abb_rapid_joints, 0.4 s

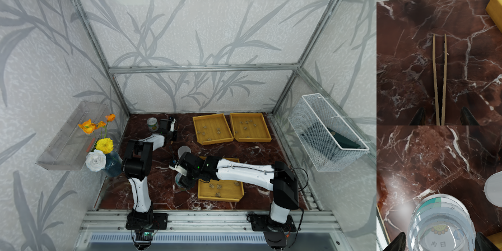R joints 68 105 83 -37 1 -1, 178 120 125, 20 46 -87, 92 -39 0, 73. L joints -9 113 70 -1 1 1, 502 214 58, 68 -14 -72, -19 -98 0, 35. Camera -125 69 888, 64 4 -76, 2 -100 -3
T_ROB_R: MoveAbsJ [67.6,105.3,83.3,-37.5,0.7,-0.9], vmax, fine, tool0;
T_ROB_R: g_MoveTo 73.4;
T_ROB_L: MoveAbsJ [-9.2,113.5,69.6,-1.3,1.2,0.6], vmax, fine, tool0;
T_ROB_L: g_MoveTo 35.0;

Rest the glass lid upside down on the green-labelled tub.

T_ROB_R: MoveAbsJ [67.6,107.9,84.9,-37.8,0.6,-0.9], vmax, fine, tool0;
T_ROB_R: g_MoveTo 67.8;
T_ROB_L: g_MoveTo 34.4;
